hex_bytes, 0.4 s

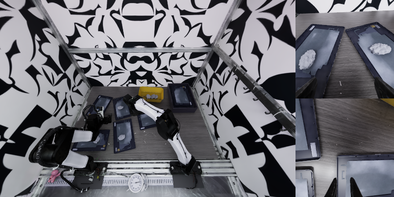R -77 732 424, 5 96 27, 96 -13 27, 23. L -354 749 419, 2 47 88, 100 2 -3, 94. Camera 801, 0 78 62, 100 -1 0

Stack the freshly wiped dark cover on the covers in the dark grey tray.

72B77781D7D774B80AC60800800800800800800000
